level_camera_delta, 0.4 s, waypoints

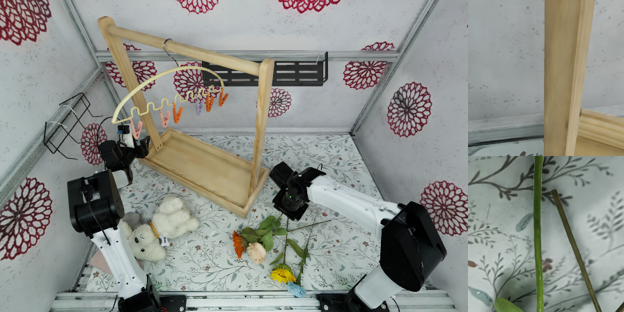R 183 718 339, -1 99 13, 78 9 -62, 31. L -398 648 642, 15 13 98, 99 -1 -15, 60. Camera 798, 0 77 64, 100 0 0

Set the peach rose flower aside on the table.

R498545508502499501499 L500500500500500500499
